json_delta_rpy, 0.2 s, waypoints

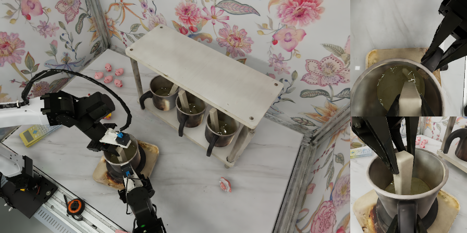R 201 -30 130, 53 80 -30, 83 -55 0, 18. L 231 31 169, 5 -53 -85, -99 -14 3, 23. Camera 51 -301 880, 47 28 -84, 51 -86 0

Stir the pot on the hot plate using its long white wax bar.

{"right": {"position": {"x": -0.1, "y": 0.1, "z": 0.0}, "rotation": {"roll": 0.0, "pitch": 0.0, "yaw": -0.1}, "grip": 0.00}, "left": {"position": {"x": 31.8, "y": -12.0, "z": 2.0}, "rotation": {"roll": 0.0, "pitch": 1.5, "yaw": 11.5}, "grip": 0.00}}
